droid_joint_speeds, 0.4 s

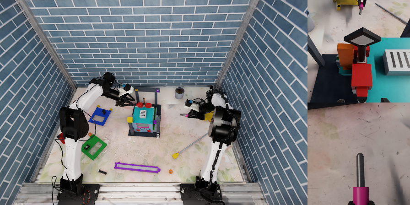R joints -14 124 97 -67 -40 -95, 412 -304 78, 11 63 -77, 98 -19 -1, 14. L joints -13 133 125 -67 58 72, 447 54 179, -7 -86 -51, -100 7 2, 38. Camera -120 -86 875, 63 1 -78, 0 -100 -2

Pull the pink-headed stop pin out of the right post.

[-0.01, 0.09, -0.10, 0.20, 0.01, -0.01, 1.00, 0.00, 0.00, -0.01, 0.01, 0.00, 0.00, 0.60]
